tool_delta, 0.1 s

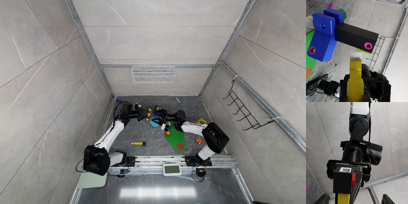R 10 603 364, -98 -18 -7, 16 -96 23, 67. L -34 630 417, 91 28 30, 18 -93 31, 17. Camera 910, 0 76 65, 100 0 0

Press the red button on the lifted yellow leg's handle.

R500500500500500500501 L498522495495500507483
